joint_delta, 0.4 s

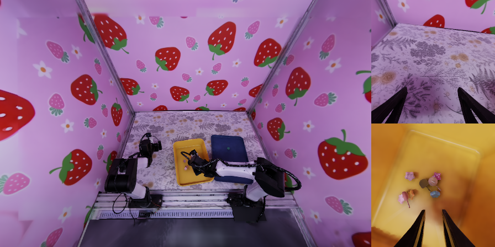R joints 64 92 49 -22 16 30, 202 -18 47, 44 23 -87, 47 -88 1, 32. L joints 0 89 24 34 -1 -4, 383 305 64, 86 1 -51, 5 -100 7, 93. Camera -105 60 889, 63 0 -78, -1 -100 0

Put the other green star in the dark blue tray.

R500494497522523510501
